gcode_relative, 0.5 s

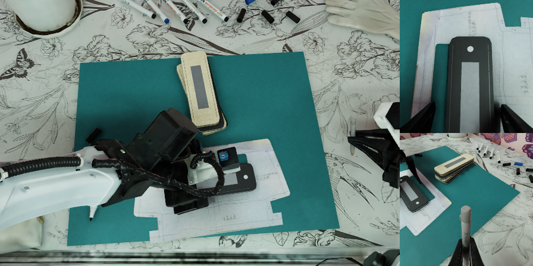R 249 -319 109, 56 68 -47, 77 -63 1, 8. L 215 -50 23, 6 -58 -81, -100 -9 -1, 77. Camera 23 -24 712, 39 -3 -92, -7 -100 0

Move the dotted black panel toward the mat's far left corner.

T1 G91 G1 X0.0 Y-0.5 Z-0.7 A-0.1 B0.1 C0.0 S0.0
T2 G91 G1 X-1.5 Y-0.6 Z0.4 A0.0 B0.0 C0.0 S78.1
